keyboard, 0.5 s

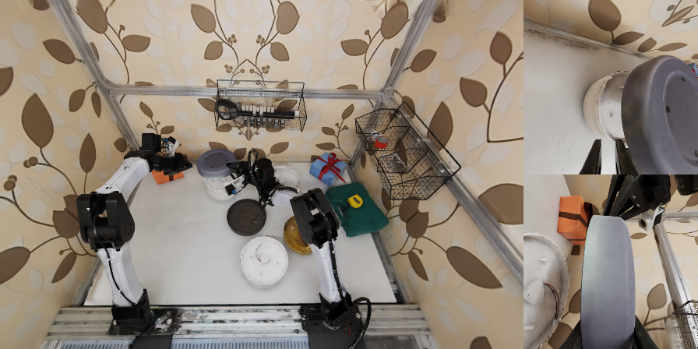R -121 667 626, -86 8 50, -4 -100 9, 36. L -299 675 643, 49 68 55, 83 -55 -7, 13. Camera 863, 2 75 66, 100 -2 0

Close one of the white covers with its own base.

R> f23 s2 k4 q1 x15 L> a1 f33 w60 k13 q3 l24 x13
